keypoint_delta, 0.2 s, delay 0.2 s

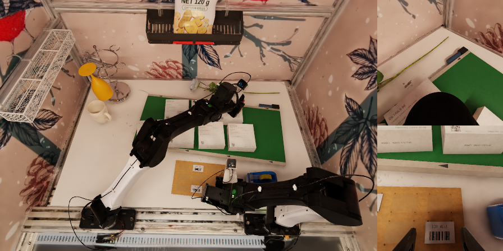R 165 839 285, 9 70 71, 100 -3 -9, 54. L 230 730 597, 66 50 57, 66 0 -75, 42. Camera 886, 1 84 54, 100 -1 0

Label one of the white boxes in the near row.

R502504499503494505494497505 L504527499469507528524507465
